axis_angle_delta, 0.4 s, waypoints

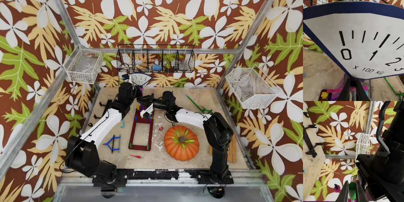R 372 143 283, 26 97 0, 0 0 100, 11. L 451 158 316, 93 -23 -29, -9 -91 41, 10. Camera -118 66 881, 63 0 -78, 0 -100 0

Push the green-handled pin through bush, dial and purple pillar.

right position: 1.3 -0.2 0.0; rotation: -0.04 0.57 -0.82 0.2; gripper: 0.0
left position: 0.0 0.0 0.0; gripper: 0.0
